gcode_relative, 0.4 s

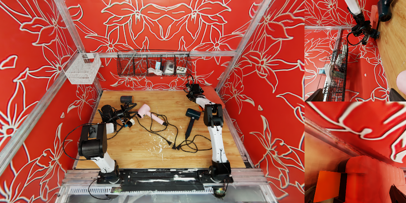R 679 -335 45, 76 -36 -54, 15 -71 69, 94. L 369 185 210, 42 -91 -1, -1 0 -100, 85. Camera -137 68 877, 65 0 -76, -1 -100 -1

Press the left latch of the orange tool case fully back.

T1 G91 G1 X0.0 Y-3.3 Z4.4 A0.0 B0.0 C0.0 S94.4
